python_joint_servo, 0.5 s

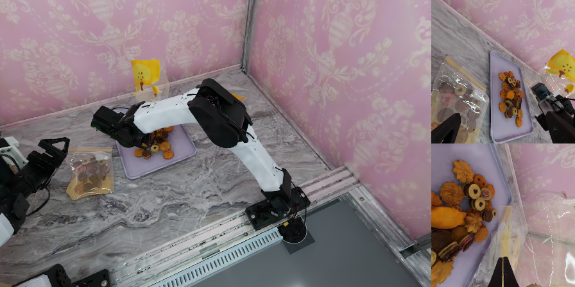R joints 50 125 97 -36 56 -23, 418 -15 134, 79 -34 -52, 42 -32 85, 3. L joints 2 58 27 9 26 -40, 330 241 190, 84 -41 -36, -3 -70 72, 95. Camera -200 -9 712, 58 -25 -78, -40 -92 -1
right.servo_j([0.878, 2.178, 1.701, -0.629, 0.972, -0.397])
right.gripper.move(0.003)
left.servo_j([0.035, 1.014, 0.474, 0.150, 0.451, -0.691])
left.gripper.move(0.095)

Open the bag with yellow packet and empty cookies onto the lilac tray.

right.servo_j([0.872, 2.158, 1.744, -0.639, 0.990, -0.498])
right.gripper.move(0.000)
